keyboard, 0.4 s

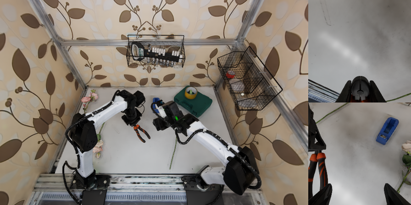R 22 704 428, -43 74 51, 84 12 53, 77. L -140 764 442, -1 100 0, 77 1 64, 25. Camera 899, -1 78 62, 100 2 0

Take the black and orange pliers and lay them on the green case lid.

R> a54 f2 s74 i2 q7 l4 L> a1 x25
